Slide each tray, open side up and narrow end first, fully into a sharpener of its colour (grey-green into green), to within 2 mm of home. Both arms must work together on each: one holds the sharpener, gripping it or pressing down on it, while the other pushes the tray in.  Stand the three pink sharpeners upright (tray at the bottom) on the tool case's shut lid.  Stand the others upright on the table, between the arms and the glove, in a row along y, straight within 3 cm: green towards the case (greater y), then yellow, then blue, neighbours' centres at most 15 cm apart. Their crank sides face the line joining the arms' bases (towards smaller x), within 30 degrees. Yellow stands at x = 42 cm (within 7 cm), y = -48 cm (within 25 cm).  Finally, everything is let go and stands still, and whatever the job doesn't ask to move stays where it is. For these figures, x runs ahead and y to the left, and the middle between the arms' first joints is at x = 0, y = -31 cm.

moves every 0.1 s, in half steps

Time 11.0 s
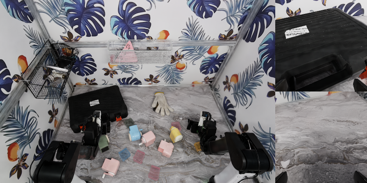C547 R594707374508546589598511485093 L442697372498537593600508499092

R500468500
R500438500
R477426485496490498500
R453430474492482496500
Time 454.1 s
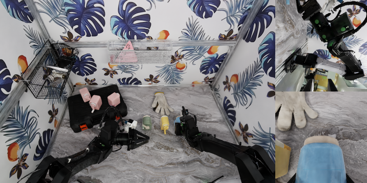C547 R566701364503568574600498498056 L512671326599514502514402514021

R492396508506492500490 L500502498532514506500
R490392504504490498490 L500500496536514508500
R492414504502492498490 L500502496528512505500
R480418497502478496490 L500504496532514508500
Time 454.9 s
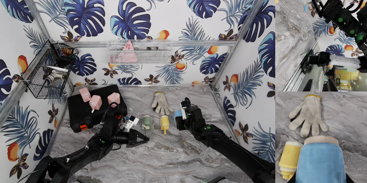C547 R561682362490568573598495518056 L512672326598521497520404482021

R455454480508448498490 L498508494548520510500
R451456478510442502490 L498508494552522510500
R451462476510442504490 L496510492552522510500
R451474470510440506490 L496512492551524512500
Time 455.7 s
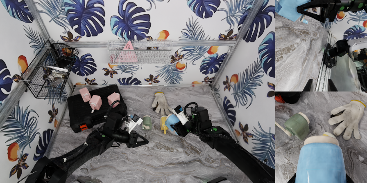C547 R551681354456568559578497562056 L511673326594532493521425437021

R453478444503436512490 L496514496553520513500
R453476440501436512490 L496514496553520515500
R453470436501434512490 L498510496553522515500
R455464434501436512490 L496510496553522513500
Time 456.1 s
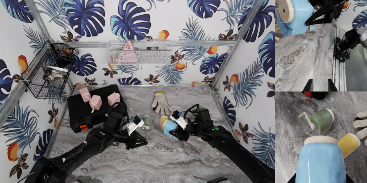C547 R546681345438567540556502583056 L510675326592540495518448417021

R457454434501436514490 L498510494553522513500
R459454430499436512490 L496512492553522513500
R464454426499438512490 L498506492553522513500
R468458426500442510490 L498500494550520510500
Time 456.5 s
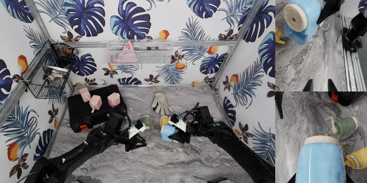C547 R542677337428566522531502595056 L510678326588547497512470405021

R471462433500450510490 L498494494542516508500
R477464441500458510490 L500492494536514506500
R479464447500466510490 L500492494528512505500
R480464453500470510490 L500494494522510505500
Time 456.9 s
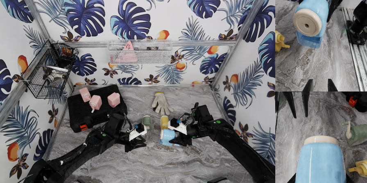C547 R540675331425565510515502599056 L509678326587550500508487401021

R482466459500476510490 L500494494518510505500
R482466463500478510490 L500492492516508503500
R484466465500480510490 L502490492514508503500
R484464467500480510490 L502490492514508503500
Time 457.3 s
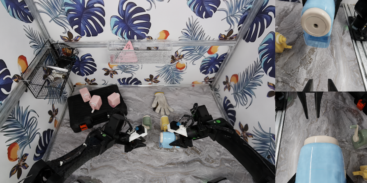C547 R539674327424565505507501600056 L509679326586551502506494400021

R483462469499480512490 L500492492514508503500
R485466473499484512490 L500492492510506502500
R487470477498488510490 L500490492506506500500
R487474481496490510490 L502492490
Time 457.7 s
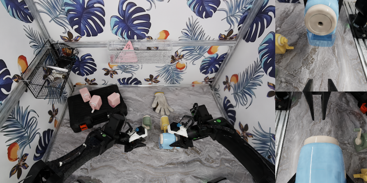C547 R539672326424565502503500600056 L509679326586552503504498400021

R487472483496492510490 L502492490
R489472485498492510490 L502492490
R489474485498494510490 L502492490
R491478488498494510490 L502490494
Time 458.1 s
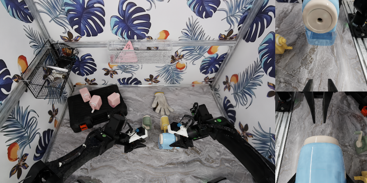C547 R538670325423563500501500600056 L509679325585552502503498400021

R492486490496496506490 L502492498
R496490494 L502494500
R498496498
hold
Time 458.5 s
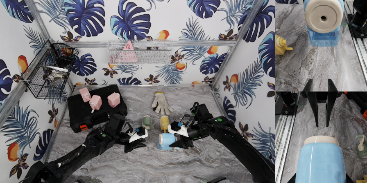C547 R537669324421561498499502600056 L509678325585552502503499400021

hold
hold
hold
hold
hold
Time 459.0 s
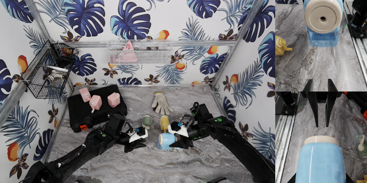C547 R537669324421561498499502600056 L509678325586552501502499400021

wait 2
L518496499
L538492498
L560486501498500502500
L572488509498496504500
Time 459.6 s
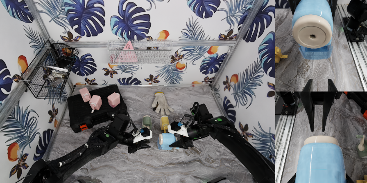C547 R537669324421561498499502600056 L514675322586551498498499400021

L559498517498492504500
L543508518498490504500
L529518517498488504500
L527522519500488504500
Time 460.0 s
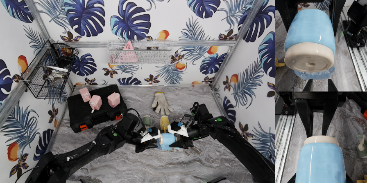C547 R537669324421561498499502600056 L523674322586552496497498400021

L523518519500490502500
L519512517502492502500
L519508519502492502500
L525508517502492502500
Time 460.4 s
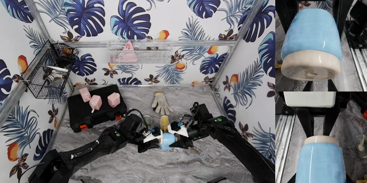C547 R537669324421562498499502600056 L526676323585552497499497400021

L525510515502492502500
L523510513502494500500
R496496498 L519504511
R494492498502498506490 L517500513
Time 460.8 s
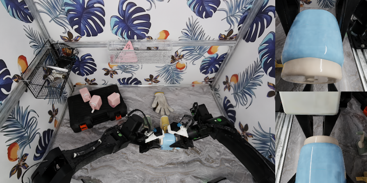C547 R538670324423564499500502600056 L527677323584554498500497400021

R494490498502498506490 L497496512
R494490498502498506490 L479492511
R494490498502498506490 L457488510
R496492498 L444488505
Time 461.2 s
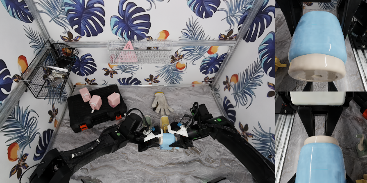C547 R537669324421561498499501600056 L525675325585552500501498400021

L438496497
R504502498 L448510492
R504504498 L457520488496502506500
R504504498 L461524488494502506500
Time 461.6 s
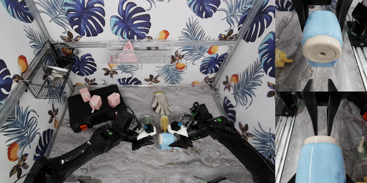C547 R537668324420560498498501600056 L518672325586551501501500400021

R506504498 L462524490494500506500
R506504500 L466520490496500504500
R504506500 L470518491
R504506500 L470518491
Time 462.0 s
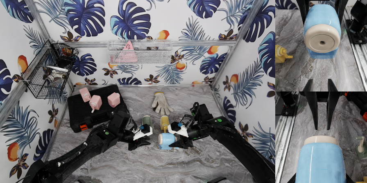C547 R537669324420561498499501600056 L514672325586551501501499400021

R504504500 L470520493
R502504500 L474520491496500504500
L480522491496500506500
L486520491496500504500
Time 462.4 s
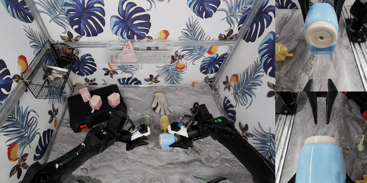C547 R537669324421562499499501600056 L512672325586551500501499400021

L488520493
L490518494
L488518495
L492514496
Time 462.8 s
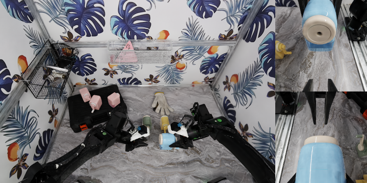C547 R537669324421562499499501600056 L511673324586552500501498400021

L494508500
L498504498
hold
hold
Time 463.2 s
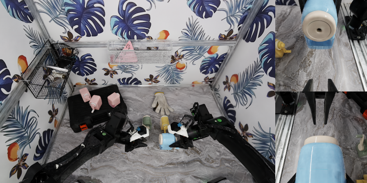C547 R537669324421562499499501600056 L510674324585552500501498400021

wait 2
R509498516500516506490
R519498531500532510490
R528496547501544514490
R529488561505550516490
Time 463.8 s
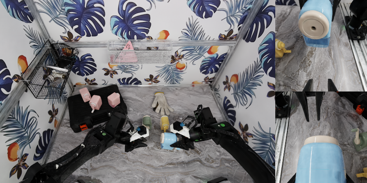C547 R540671325420559508513504599056 L510674324585552500501498400021

R527484567507552516490
R527484571509554516490
R530484576509556514490
R534482580511560513490
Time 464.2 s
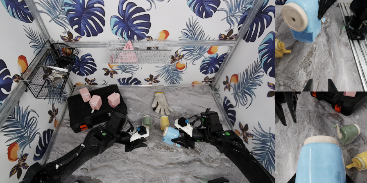C547 R544671331421555526534505594056 L510674324585552500501498400021

R536480582512560509490
R538478584514562507490
R540476586514564503490
R542476584514564501490
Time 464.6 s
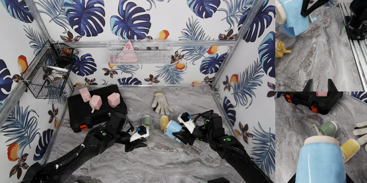C547 R548672339430554547559506581056 L510674324585552500501498400021

R544474584512564499490
R546474582510564498490
R548474582508566496490
R548474582506566494490
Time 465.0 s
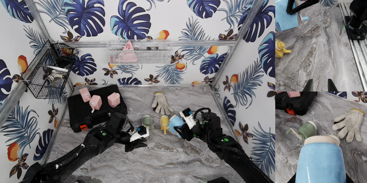C547 R554674348449558564580505559056 L510674324585552500501498400021

R548474582506566492490
R550468586508566492490
R552484585506566492490
R552502583504566494490
